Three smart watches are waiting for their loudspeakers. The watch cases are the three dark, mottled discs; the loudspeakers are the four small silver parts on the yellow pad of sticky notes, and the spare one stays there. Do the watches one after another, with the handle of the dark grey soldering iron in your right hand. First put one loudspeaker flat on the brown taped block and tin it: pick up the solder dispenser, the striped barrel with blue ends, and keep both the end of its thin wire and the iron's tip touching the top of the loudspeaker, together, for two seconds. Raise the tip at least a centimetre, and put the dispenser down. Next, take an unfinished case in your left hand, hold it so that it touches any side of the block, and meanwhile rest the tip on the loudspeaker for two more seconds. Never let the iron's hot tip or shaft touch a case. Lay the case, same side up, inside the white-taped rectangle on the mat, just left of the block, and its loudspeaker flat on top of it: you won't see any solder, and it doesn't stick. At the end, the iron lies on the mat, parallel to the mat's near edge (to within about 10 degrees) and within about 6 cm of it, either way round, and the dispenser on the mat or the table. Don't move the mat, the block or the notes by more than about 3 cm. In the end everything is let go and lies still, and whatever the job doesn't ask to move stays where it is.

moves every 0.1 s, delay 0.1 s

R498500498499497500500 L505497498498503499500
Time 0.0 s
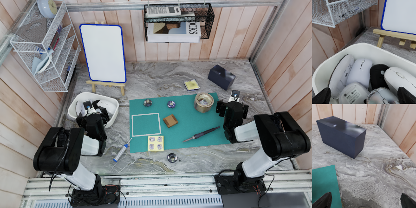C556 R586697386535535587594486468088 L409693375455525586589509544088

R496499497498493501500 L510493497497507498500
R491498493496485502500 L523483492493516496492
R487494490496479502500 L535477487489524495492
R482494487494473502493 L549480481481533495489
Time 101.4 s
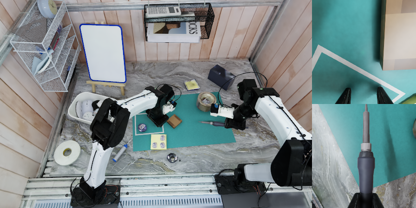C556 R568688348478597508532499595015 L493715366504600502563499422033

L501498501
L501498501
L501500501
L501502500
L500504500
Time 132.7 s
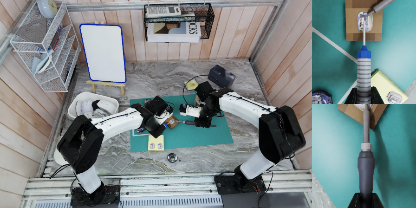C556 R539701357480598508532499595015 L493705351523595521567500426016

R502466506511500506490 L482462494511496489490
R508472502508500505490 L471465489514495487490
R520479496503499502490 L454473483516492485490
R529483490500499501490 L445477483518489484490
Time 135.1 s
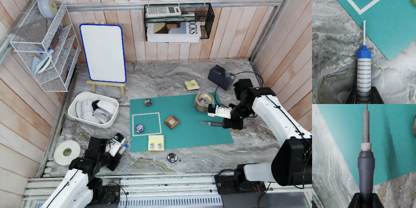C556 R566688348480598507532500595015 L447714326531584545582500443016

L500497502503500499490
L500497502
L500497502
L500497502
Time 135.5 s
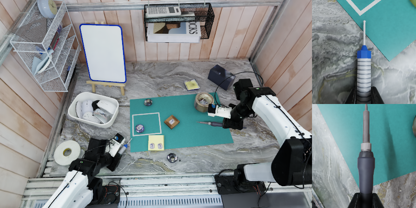C556 R566688348480598507532500595015 L447714326531583546582500443016

L501498502
L501498502
L501498502
L501497502501500500520
L500497501501500500520
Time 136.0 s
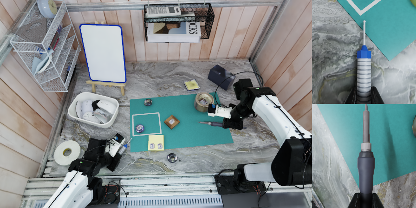C556 R566688348480598507532500595015 L447714326531583546582500443017

L500496501501500500517
L501495503
L501488504
L501481505
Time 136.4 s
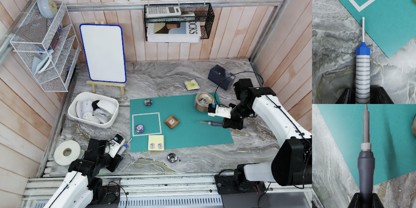C556 R566688348480598507532500595015 L447715324531584545582500443034

L503465505
L506449507504500499500
L520451507504502499500
L532462502502503499500
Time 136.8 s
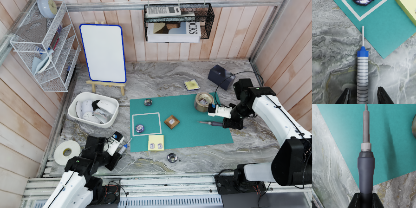C556 R566688348480598507532500595015 L448706325532583545582500442034

L551481498500504499511
L563488500500502499511
L575487507503500497512
L583480516507498494507
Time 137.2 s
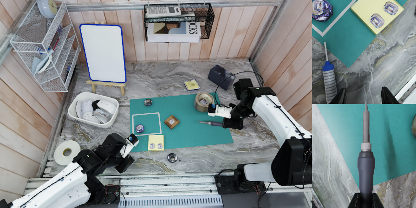C556 R566688348480598507532500595015 L464704318535588533570499429046

L591475521509498490510
L596473520510499488507
L591475516509500487509
L587477512508502487506
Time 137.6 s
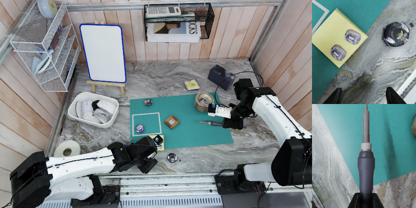C556 R566688348480598507532500595015 L488705318534589530565501424058

L568487511506501489505
L554496510505500491500
L535500509505499492500
L525500508505498492500
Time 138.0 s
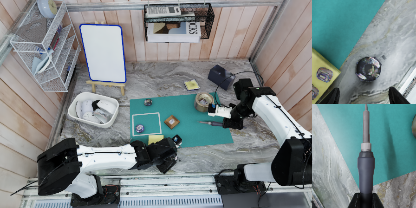C556 R566688348480598507532500595015 L504706319538588530561500421064

L520493509505498492500
L517492508505498493500
L513494506504498495500
L511495505504498496500
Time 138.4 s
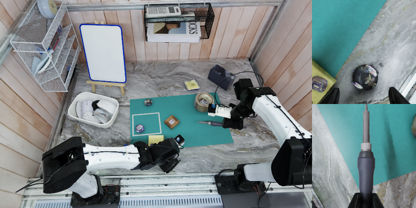C556 R566688348480598507532500595015 L507706320541586531561500421064

L510495505503498496500
L510495505503498496500
L509496504503498497500
L507496503502499497500
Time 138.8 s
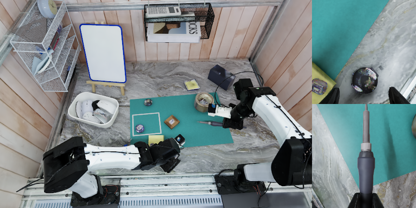C556 R566688348480598507532500595015 L509706321542585533562500422064

L505496502
L503496502
L502497501
L501498501
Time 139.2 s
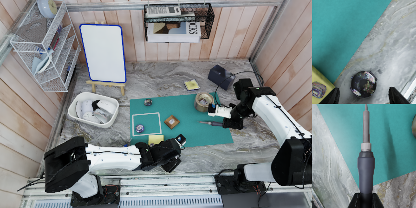C556 R566688348480598507532500595015 L510706321543583534563500422064

L501498501
L501498501
L501498501
L501498500
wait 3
L500505501
L500510501
L500515501
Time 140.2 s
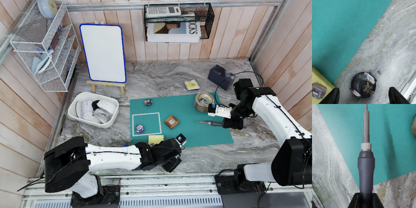C556 R566688348480598507532500595015 L510705321544583535563500422064

L499521500
L496523499
L495523499
L495519499
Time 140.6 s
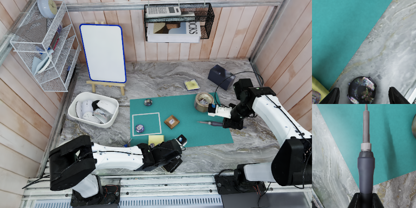C556 R566688348480598507532500595015 L512709322544583535563499422064

L496516499
L495514499
L494514498
L493513498
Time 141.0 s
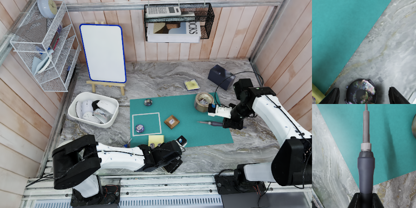C556 R566688348480598507532500595015 L512711322545582535563499422064

L493512498
L493511498
L493511498
L493510498
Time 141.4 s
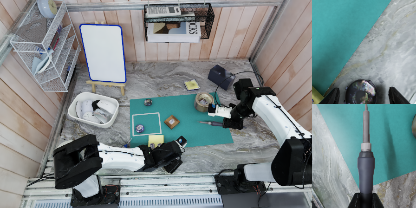C556 R566688348480598507532500595015 L512713322545582535563499422064

L495506499
L498502499500500500465
L500500499500500500465
L501499499500500500481
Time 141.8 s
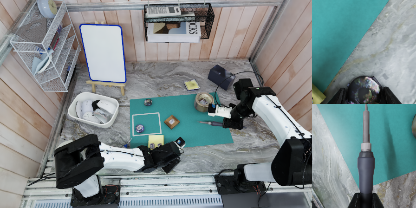C556 R566688348480598507532500595015 L510714322543583535563500422046

L501499499500500500487
L501499499500500500487
L501500499500500500487
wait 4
L500493500
L500486500
L499471503
L498457507
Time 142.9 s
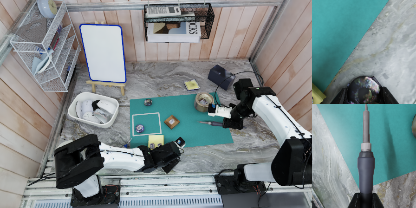C556 R566688348480598507532500595015 L510714322542584534563500422043

L495456521
L489466534500499499490
L478485552499498502490
L474495561499499503490
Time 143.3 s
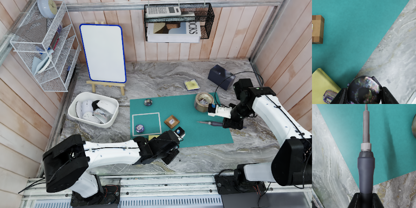C556 R566688348480598507532500595015 L509702330544582537566499425043

R495500502 L478497562
R490501504 L483498558500503502490
R478503508501501500490 L491504542500505501490
R467505511502501501490 L497509532500506500490
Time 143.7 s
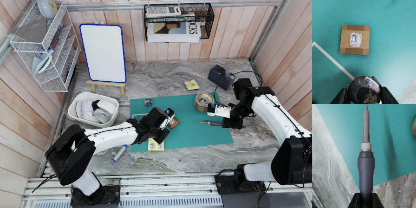C556 R565688348480598506531500595015 L499703352538583539571501429043

R458507515503502501490 L502515517500506499490
R455507519504503501490 L505515512501505498490
R454509521504504501490 L508510508502504497490
R455510522504505501490 L508508506502503496490
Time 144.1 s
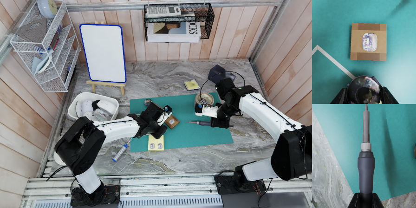C556 R551691351480598506528500596015 L498709357538585537569501427043

R463513519504506501490 L505508504502502497490
R470515517504506501490 L503508502
R480513513504505501490 L501507501
R486511510503504501490 L501505502
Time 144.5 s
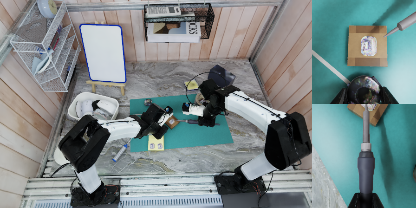C556 R540695355480598508530498595015 L499712358539584537568501427043

R492507506502503501490 L501503501
R496505503 L501502501
R498504500
R498504499
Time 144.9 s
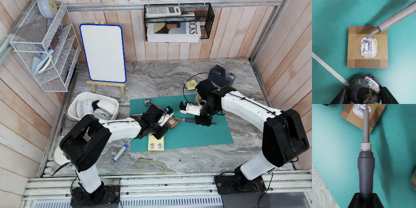C556 R538697358480597511532496595015 L499712358540584538568501427043

R498504499 L500502500
R498504498 L499502500
R499504498
R500504497
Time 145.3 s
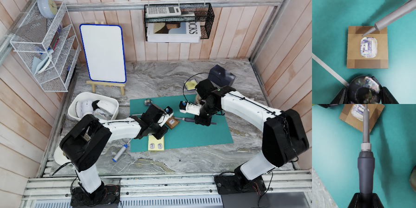C556 R538697358479597511533496594015 L499712358540583538567501426043

R501503498
R500502499
hold
hold
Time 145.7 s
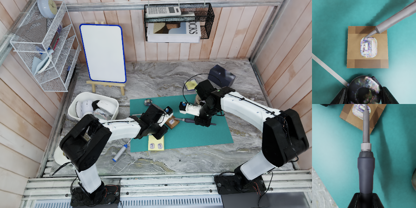C556 R538698357480597511533496594015 L499712358541583537567500426043

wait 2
L500503500
L501505500
L502506501
L503504503
L503503503
L503503503
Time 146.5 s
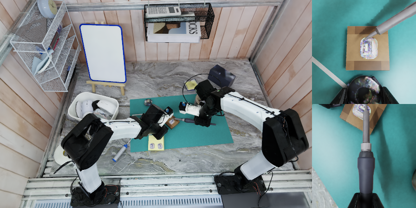C556 R537698357480597511533496594015 L500714359541583538567500426043

R502504499499500499490 L503503503
R503508499497500499490 L503503503
R503510499497500498490 L502502503
R503510500497500498490 L501502502
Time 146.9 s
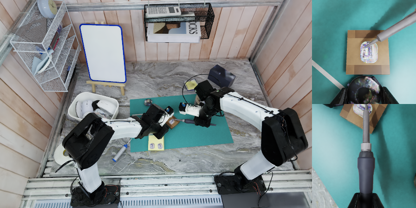C556 R538699357481598509533498594015 L501713360542582538567500426043

R502507500498499499490 L500501501
R502505501 L500501500
R501503501
R502502500
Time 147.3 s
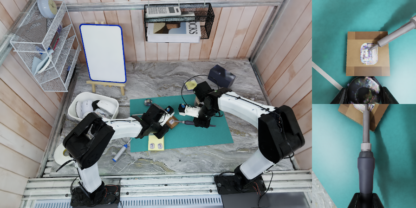C556 R538702357482598507533499595015 L501713360542582538567500426043

R502502499
R502502499
R502502499
R502501499
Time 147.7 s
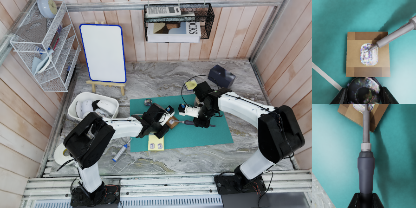C556 R538702357481598507533499595015 L501714360542583538567500426043

R502501499
R502501498
R501501498
R501501498
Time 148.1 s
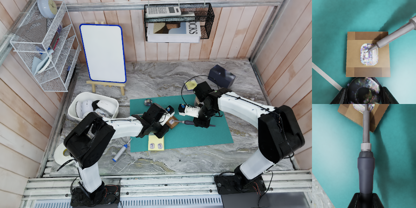C556 R538702357481598508532499595015 L501714360541583537567500426043

R501501498
R501501498
hold
L500500500
L500499501
hold
L501499501
hold
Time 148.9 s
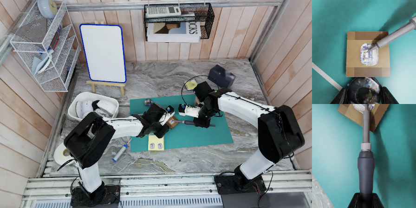C556 R538702357481598508532499595015 L501714360541583537567500426043

hold
hold
hold
hold
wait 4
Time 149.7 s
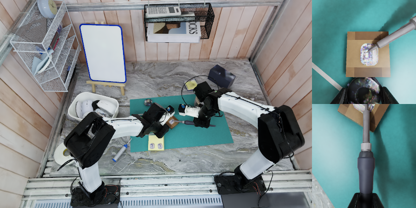C556 R538702357481598507532499595015 L501714360541584537567500426043

hold
hold
hold
hold
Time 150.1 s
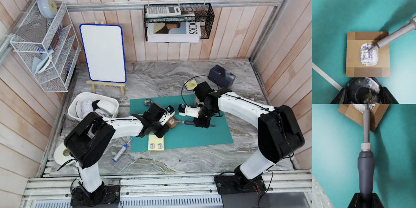C556 R538702357481598507532499595015 L501714360541584537567500426043

hold
hold
hold
hold
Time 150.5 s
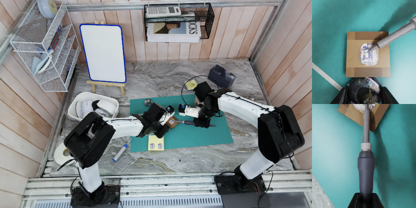C556 R538702357481598507532499595015 L501714360541584537567500426043

hold
hold
hold
hold
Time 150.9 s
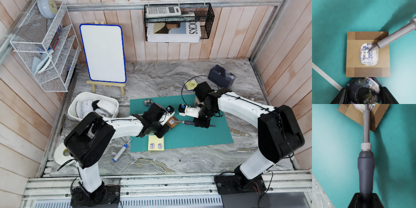C556 R538702357481598507532499595015 L501714360541584537567500426043

hold
hold
hold
hold
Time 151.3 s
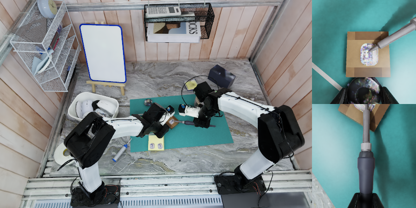C556 R538702357481598507532499595015 L501714360541584537567500426043

hold
hold
hold
R499497501 L497495496
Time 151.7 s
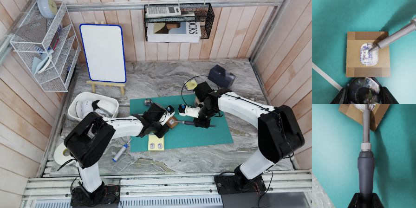C556 R538702357482598507532499595015 L501714360541584537567500426043

R498495502501500501490 L493490492
R498489503503500502490 L488477491
R497484504505500503490 L483464489501500499490
R496475506509500504490 L472464502503500498490
R495467509512500506490 L461474515504500499490
R497464511513500507490 L450491528504500500490
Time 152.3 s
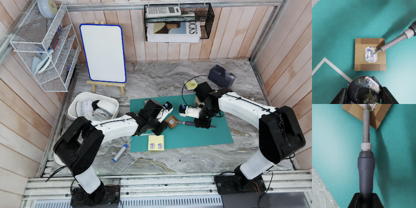C556 R538700356481598507532499595015 L498703362543580541568501427043

R500466511513500506490 L447501531503502501490
R509474505509500504490 L457507523502505500490
R517478502506500503490 L468511517501506500490
R527482497503500501490 L485519504498507500490
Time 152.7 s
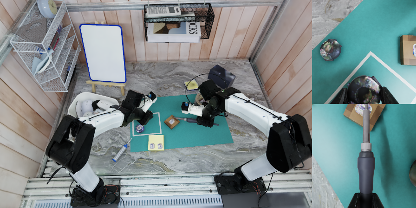C556 R541694356479597513533494594015 L480703375540579546572504431043

R531485492501499501490 L495524495495507501490
R533486488500497500490 L501521491495506500490
R534486487499496500490 L500517491496504500490
R531486487499495500490 L500512492497503500490
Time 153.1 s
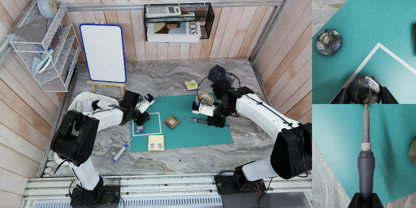C556 R552692353481598510536497593015 L477710375540582541569503428043

R530487488499495501490 L499510492497502500490
R524488490501495501490 L499509492497502500490
R519488492502495501490 L499508492497502499490
R511489495503495501490 L499506493497502499490
